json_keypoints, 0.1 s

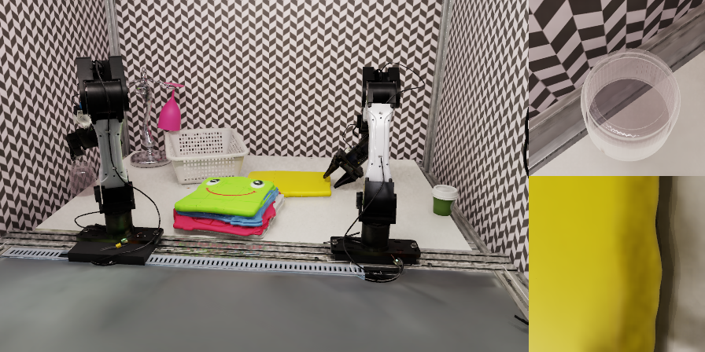R 421 -223 28, 8 66 -74, 1 -75 -67, 40. L 255 491 145, 39 56 -73, 81 -59 -1, 88. Camera -955 -148 541, 93 10 -34, 10 -99 0
{"right": {"points": [411.2, -302.4, 116.9, 420.9, -200.4, 47.8, 421.5, -244.9, 8.0]}, "left": {"points": [207.7, 423.9, 233.1, 298.3, 459.0, 144.3, 210.7, 522.5, 145.9]}}

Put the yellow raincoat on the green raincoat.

{"right": {"points": [410.4, -290.8, 108.2, 420.8, -189.5, 38.2, 420.9, -233.4, -0.7]}, "left": {"points": [207.4, 424.0, 233.2, 298.5, 458.8, 144.4, 210.1, 522.9, 146.1]}}
